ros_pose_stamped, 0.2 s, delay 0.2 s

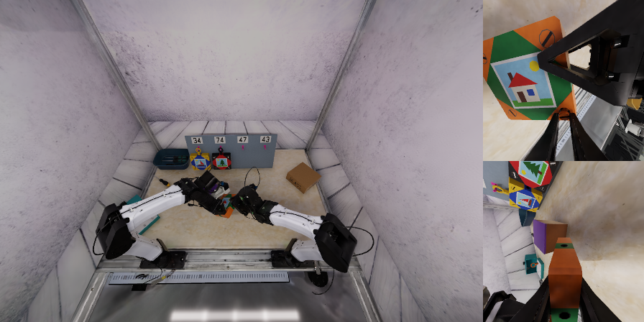R 239 -25 140, 50 59 -64, -27 -59 -76, 30. L 179 27 159, -10 -54 -84, -56 -66 49, 14. Camera -142 -67 893, 66 0 -75, 0 -100 0
right_pose: {position: {x: 0.2390, y: -0.0252, z: 0.1396}, orientation: {x: -0.874, y: 0.232, z: -0.181, w: 0.386}}
right_gripper: {position: 0.0299}
left_pose: {position: {x: 0.1785, y: 0.0273, z: 0.1594}, orientation: {x: 0.911, y: -0.297, z: 0.037, w: 0.283}}
left_gripper: {position: 0.0138}

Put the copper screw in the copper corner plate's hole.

right_pose: {position: {x: 0.2406, y: -0.0225, z: 0.1443}, orientation: {x: -0.870, y: 0.230, z: -0.182, w: 0.396}}
right_gripper: {position: 0.0000}
left_pose: {position: {x: 0.1805, y: 0.0313, z: 0.1583}, orientation: {x: 0.789, y: -0.514, z: 0.145, w: 0.304}}
left_gripper: {position: 0.0000}
